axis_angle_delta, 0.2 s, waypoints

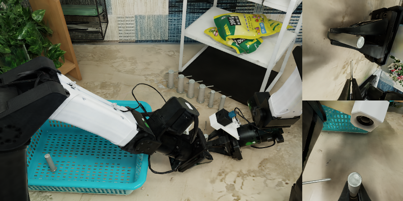R 250 -128 21, -3 93 -36, 100 4 1, 13. L 182 -123 61, 16 -71 -68, 11 -68 73, 5. Camera -244 0 713, 69 2 -72, 2 -100 -2

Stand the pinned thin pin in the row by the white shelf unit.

right position: -0.2 -0.1 -0.3; rotation: -0.25 0.96 -0.15 0.7; gripper: 0.0
left position: 0.7 -0.8 0.5; rotation: -0.88 -0.21 0.42 2.3; gripper: 0.0
